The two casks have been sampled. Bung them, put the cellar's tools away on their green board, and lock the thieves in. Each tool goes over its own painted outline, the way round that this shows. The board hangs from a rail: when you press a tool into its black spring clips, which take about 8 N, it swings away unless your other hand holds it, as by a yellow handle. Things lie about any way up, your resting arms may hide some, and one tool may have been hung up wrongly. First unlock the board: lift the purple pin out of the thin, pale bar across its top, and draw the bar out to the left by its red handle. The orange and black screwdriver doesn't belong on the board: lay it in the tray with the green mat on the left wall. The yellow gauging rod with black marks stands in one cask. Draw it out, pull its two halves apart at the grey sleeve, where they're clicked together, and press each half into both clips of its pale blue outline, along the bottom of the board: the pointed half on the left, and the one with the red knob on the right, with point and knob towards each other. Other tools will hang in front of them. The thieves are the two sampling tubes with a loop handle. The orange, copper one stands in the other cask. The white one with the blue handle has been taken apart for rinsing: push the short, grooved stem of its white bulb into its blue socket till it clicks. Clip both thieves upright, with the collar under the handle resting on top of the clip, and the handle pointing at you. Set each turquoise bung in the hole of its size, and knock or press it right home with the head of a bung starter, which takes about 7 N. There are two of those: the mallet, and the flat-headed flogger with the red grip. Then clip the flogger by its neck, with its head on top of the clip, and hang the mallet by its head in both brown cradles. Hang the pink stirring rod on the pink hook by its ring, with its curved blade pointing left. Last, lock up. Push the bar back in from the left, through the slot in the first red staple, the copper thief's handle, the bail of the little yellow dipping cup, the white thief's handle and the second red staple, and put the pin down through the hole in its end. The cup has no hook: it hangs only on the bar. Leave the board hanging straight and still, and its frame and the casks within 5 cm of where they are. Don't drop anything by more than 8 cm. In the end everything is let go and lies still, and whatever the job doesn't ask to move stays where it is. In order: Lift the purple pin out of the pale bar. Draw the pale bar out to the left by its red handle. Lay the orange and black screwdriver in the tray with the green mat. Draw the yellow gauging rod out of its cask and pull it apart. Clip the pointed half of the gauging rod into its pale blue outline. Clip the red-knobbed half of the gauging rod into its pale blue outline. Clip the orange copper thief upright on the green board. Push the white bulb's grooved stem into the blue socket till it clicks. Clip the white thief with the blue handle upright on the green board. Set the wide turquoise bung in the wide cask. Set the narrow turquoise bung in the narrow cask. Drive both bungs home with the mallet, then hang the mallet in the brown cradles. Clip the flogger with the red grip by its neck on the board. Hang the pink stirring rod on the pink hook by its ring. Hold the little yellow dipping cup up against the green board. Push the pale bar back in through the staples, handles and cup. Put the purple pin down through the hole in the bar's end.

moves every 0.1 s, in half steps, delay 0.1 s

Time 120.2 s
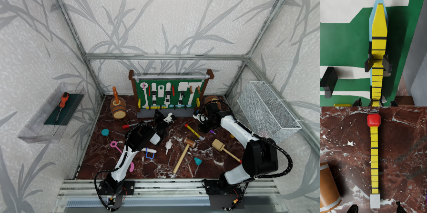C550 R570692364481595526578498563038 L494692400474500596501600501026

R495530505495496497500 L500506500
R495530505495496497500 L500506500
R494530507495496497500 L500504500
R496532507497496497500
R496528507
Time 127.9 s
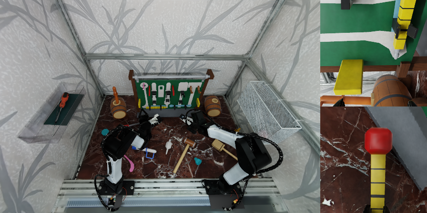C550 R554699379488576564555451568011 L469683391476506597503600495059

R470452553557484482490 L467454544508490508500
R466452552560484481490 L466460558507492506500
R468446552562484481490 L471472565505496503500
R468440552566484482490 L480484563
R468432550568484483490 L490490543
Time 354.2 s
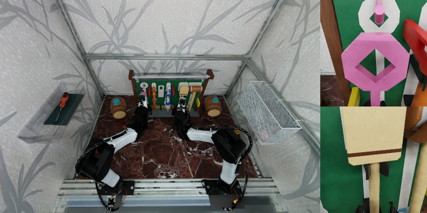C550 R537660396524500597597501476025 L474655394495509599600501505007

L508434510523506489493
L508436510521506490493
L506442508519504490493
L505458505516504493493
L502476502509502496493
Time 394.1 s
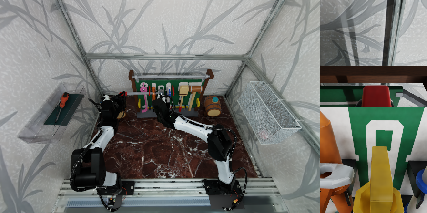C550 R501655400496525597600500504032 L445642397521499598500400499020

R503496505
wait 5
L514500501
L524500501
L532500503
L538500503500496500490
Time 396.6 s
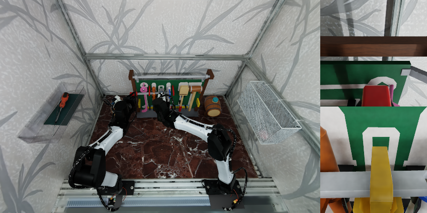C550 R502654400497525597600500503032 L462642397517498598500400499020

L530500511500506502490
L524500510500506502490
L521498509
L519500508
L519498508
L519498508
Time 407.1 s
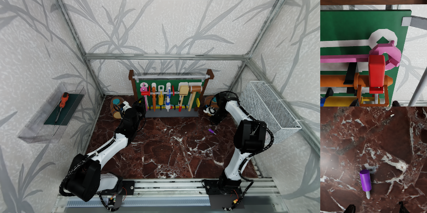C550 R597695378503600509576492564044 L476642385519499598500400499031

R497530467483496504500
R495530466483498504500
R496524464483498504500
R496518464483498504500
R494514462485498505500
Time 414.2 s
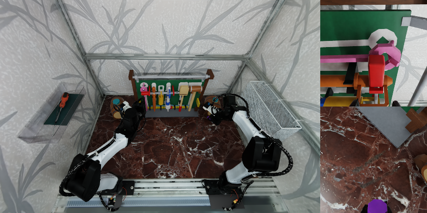C550 R581678378467583546569488571015 L476642385519499598500400499031

R400366516547492554490
R404362515547494554490
R409356512549494554490
R411350513549492554490
R416348510549492554490
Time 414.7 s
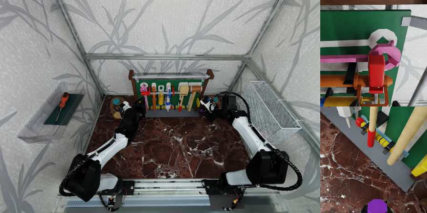C550 R565661379447559560570491571015 L476642385519499598500400499031

R418346508551492555490
R425348505551492555490
R429348504553492555490
R434378520548494552490
R440406529540494548490
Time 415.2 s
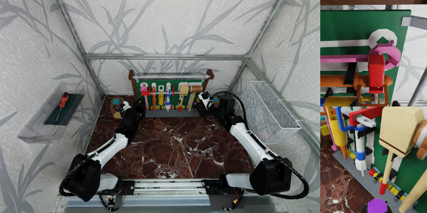C550 R551645381433530568570494571015 L476642385519499598500400499031

R456426529532496538490
R463434528532496538490
R468430522535498537490
R475428513534498532490
R481432512530500523490
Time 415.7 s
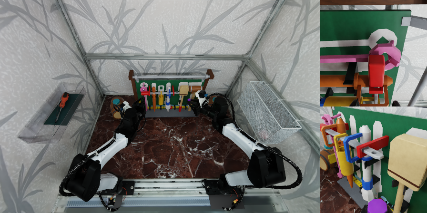C550 R543644385428513568569500573015 L476642385519499598500400499031

R487436511525502518490
R489444512520502513490
R489452512514502511490
R491452514514502509490
R491448514514502509490
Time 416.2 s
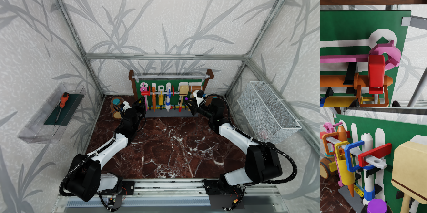C550 R540645387427508568569502573015 L476642385519499598500400499031

R491442514516502510490
R495434511518502510490
R498430508520502511490
R501428506520502511490
R499428506520502511490
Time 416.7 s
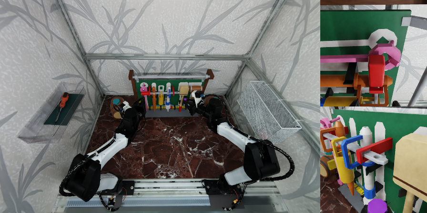C550 R538647389428510568569503572015 L476642385519499598500400499031

R499428506520500511490
R499428506520500511490
R499436504519500508490
R500458502513500507490
R500480498507500504490
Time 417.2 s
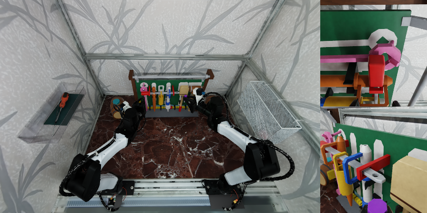C550 R538639390428502569569500572015 L476642385519499598500400499031

R502492498
hold
hold
hold
hold
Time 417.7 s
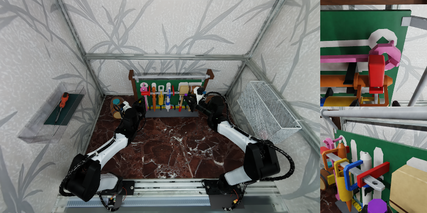C550 R538638390428499569569500572015 L476642385519499598500400499031

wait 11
R493486503
R488470508
R484450515
R479430520
R473442527
R470466534
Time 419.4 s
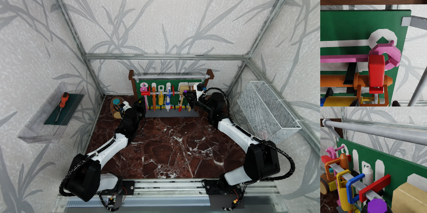C550 R536629391427498568568499573015 L476642385519499598500400499031

R466498541493504496490
R470514542491504496490
R475516539493506496490
R480508532496506499490
R486502526
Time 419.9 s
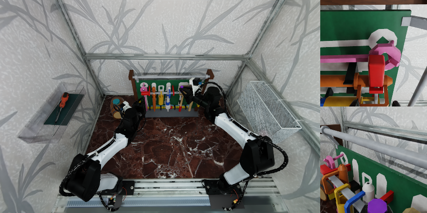C550 R530627396427500568568500573015 L476642385519499598500400499031

R488500524
R488502526
R484504527
R482506527
R484502523
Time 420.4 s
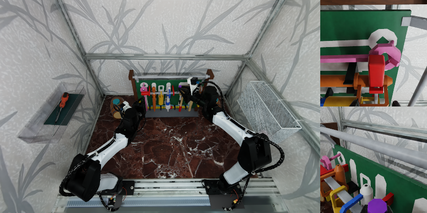C550 R528628397427501569569500573015 L476642385519499598500400499031

R490496518
R495490515
R495490515
R495492513
R495492513
R495496511
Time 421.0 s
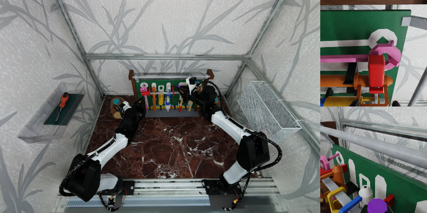C550 R527629399428501569569500572015 L476642385519499598500400499031

R496496507
R499496504
R500494502
R500494500
R500496500
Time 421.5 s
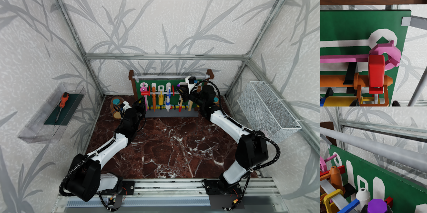C550 R527629400428500570570500572015 L476642385519499598500400499031

hold
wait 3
R500510500
R500516500
R500518500
R500526500
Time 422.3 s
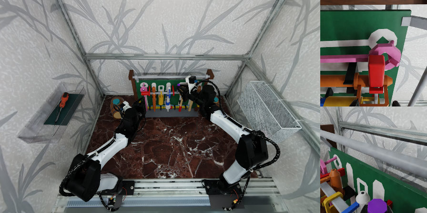C550 R527627400428499570570499572015 L476642385519499598500400499031

R500536500
R500540498495498497490
R500548498493498496490
R500550498493498496490
R500548498495498497490
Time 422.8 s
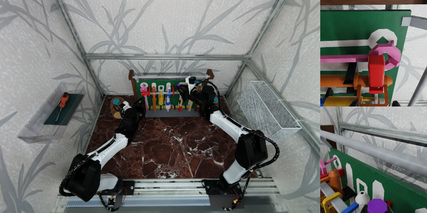C550 R527628400428497570570499572015 L476642385519499598500400499031

R500542498495498497490
R500536498495498497490
R501530496495498497490
R501532496495498497490
R500534498493498496490
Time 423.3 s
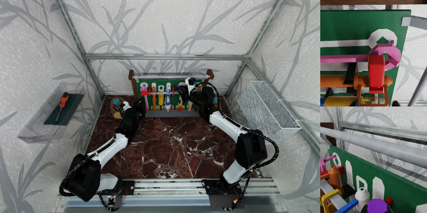C550 R527630400428497570570499572015 L476642385519499598500400499031

R500534498493498496490
R502530498495500497490
R502524498494500499490
R500512498
hold
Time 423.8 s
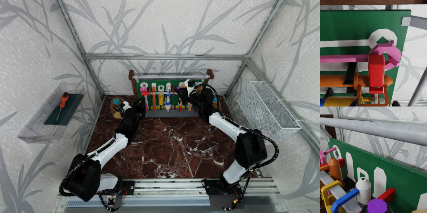C550 R527634400428500569569500572015 L476642385519499598500400499031

hold
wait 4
R500498500500500500514
R500496500500500500512
R500498500500500500510
hold
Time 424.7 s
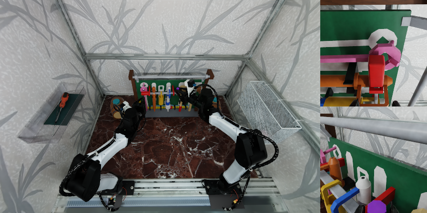C550 R527634400428500569569500572025 L476642385519499598500400499031

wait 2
R517476479504500501500
R532456460510500502500
R541456448510500502500
R545458449510500502500
R538470459506500501500
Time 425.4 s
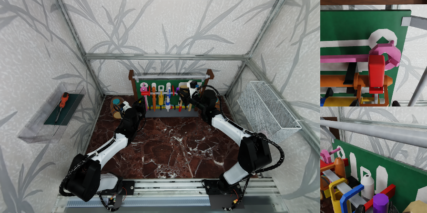C550 R531630394428498570570498572025 L476642385519499598500400499031

R524488475
R518504486
R515512489498498500500
R517512489496498499500
R515504489
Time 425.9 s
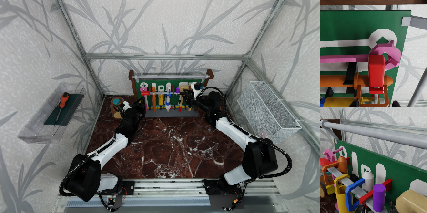C550 R534632392428499569569499572025 L476642385519499598500400499031

R515500489500498500500
R515504487498500500500
R515500489
R511494488
R509490490
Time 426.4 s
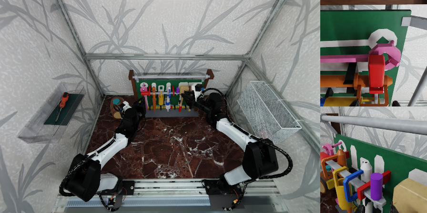C550 R535634392428501569569500572025 L476642385519499598500400499031

R508492492
R508492492
R508492492
R506492493
R503496495
hold
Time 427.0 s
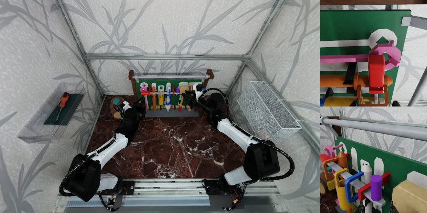C550 R536632391428499569569499572025 L476642385519499598500400499031

R500506500
R500506502
R500504502
hold
hold
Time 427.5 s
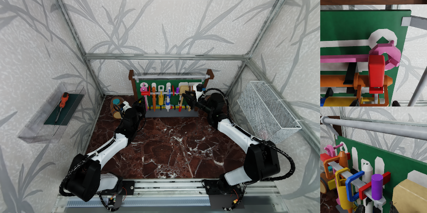C550 R536633390428500569569500572025 L476642385519499598500400499031

hold
hold
hold
hold
hold
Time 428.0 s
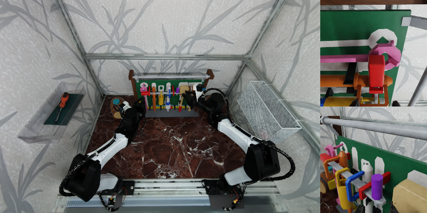C550 R536633390428500569569500572025 L476642385519499598500400499031

hold
hold
hold
hold
hold
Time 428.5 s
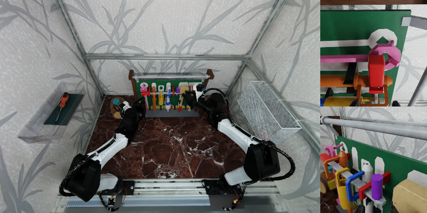C550 R536633390428500569569500572025 L476642385519499598500400499031

done
